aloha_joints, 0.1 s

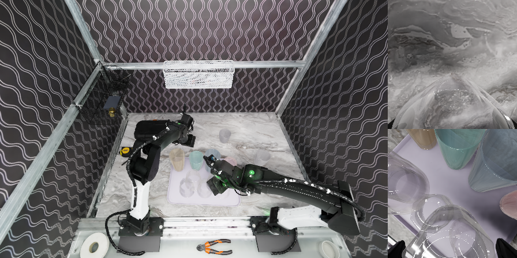R joints 66 73 60 -49 15 24, 167 -41 167, 41 31 -86, 61 -79 0, 86. L joints -26 118 92 -43 -4 -10, 435 113 73, 34 -7 -94, -24 -97 -1, 82. Camera -123 58 881, 63 0 -77, -1 -100 -1
[-0.452, 2.062, 1.597, -0.752, -0.072, -0.178, 0.87, 1.146, 1.279, 1.042, -0.847, 0.253, 0.417, 0.92]

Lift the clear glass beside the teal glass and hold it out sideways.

[-0.449, 2.057, 1.601, -0.763, -0.056, -0.181, 0.82, 1.149, 1.272, 1.048, -0.863, 0.255, 0.421, 0.93]
